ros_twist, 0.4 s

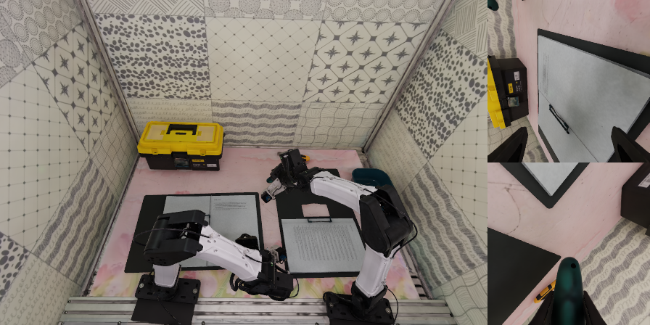R 412 -30 132, 59 32 -74, 37 71 60, 26. L 126 64 97, 77 15 -63, -59 -21 -78, 85. Camera -208 67 902, 66 4 -75, 8 -100 3

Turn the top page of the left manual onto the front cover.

right_twist: {linear: {x: 0.000, y: 0.000, z: 0.000}, angular: {x: 0.00, y: 0.00, z: 0.00}}
right_gripper: {position: 0.000}
left_twist: {linear: {x: -0.041, y: -0.073, z: -0.021}, angular: {x: 0.12, y: -0.08, z: -0.08}}
left_gripper: {position: 0.085}
